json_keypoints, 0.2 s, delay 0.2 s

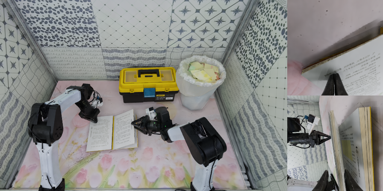R 340 -17 78, 27 89 -36, -11 -34 -93, 27. L 395 218 26, -10 -20 -97, -35 -91 22, 0. Camera -111 -64 884, 63 0 -78, 0 -100 0
{"right": {"points": [307.9, -124.3, 121.5, 343.0, -9.1, 100.1, 337.6, -25.1, 56.4]}, "left": {"points": [406.5, 241.8, 143.0, 391.2, 208.6, 28.3, 398.2, 226.7, 23.8]}}

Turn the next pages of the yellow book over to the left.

{"right": {"points": [296.4, -91.4, 152.7, 347.9, 17.3, 127.4, 339.2, -3.0, 78.8]}, "left": {"points": [404.0, 241.4, 128.6, 383.7, 209.2, 14.3, 390.6, 227.4, 9.7]}}
